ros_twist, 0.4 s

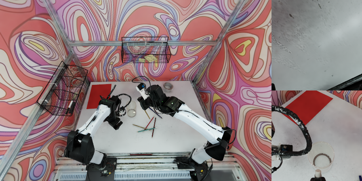R 317 45 307, 55 59 -60, 69 -72 -8, 6. L 230 235 124, -7 5 -100, -63 -77 1, 92. Camera -84 69 904, 62 0 -78, -1 -100 -1

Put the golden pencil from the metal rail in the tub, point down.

right_twist: {linear: {x: 0.047, y: 0.040, z: 0.027}, angular: {x: 0.36, y: -0.32, z: 0.00}}
right_gripper: {position: 0.000}
left_twist: {linear: {x: 0.000, y: 0.000, z: 0.000}, angular: {x: 0.00, y: 0.00, z: 0.00}}
left_gripper: {position: 0.092}
